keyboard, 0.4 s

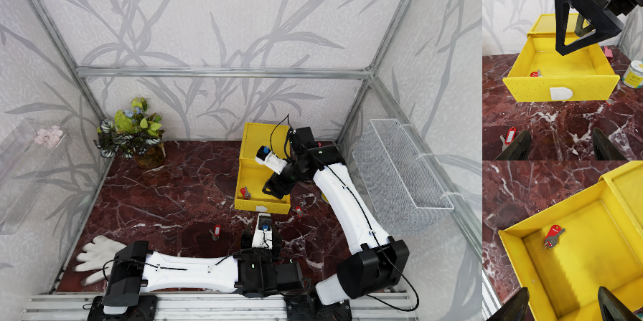R 107 637 424, -47 85 26, 54 3 84, 73. L 70 677 287, 9 35 93, 99 1 -10, 64. Camera 898, 1 78 63, 100 -1 0

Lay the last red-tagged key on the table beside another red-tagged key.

R> a31 f12 w9 i1 q15 j4 z2
